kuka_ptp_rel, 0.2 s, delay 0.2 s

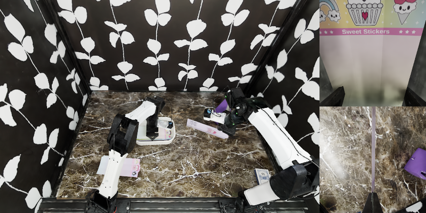R joints 14 87 88 -78 -5 -53, 296 -216 212, 20 15 -97, 91 -41 12, 0. L joints -25 132 108 -69 0 64, 387 112 26, -6 1 -100, -100 0 6, 82. Camera -119 87 878, 64 -2 -77, -1 -100 2

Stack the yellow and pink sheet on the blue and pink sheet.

L: PTP_REL {A1 -0.36, A2 -1.95, A3 -3.67, A4 3.72, A5 -1.06, A6 -0.24}
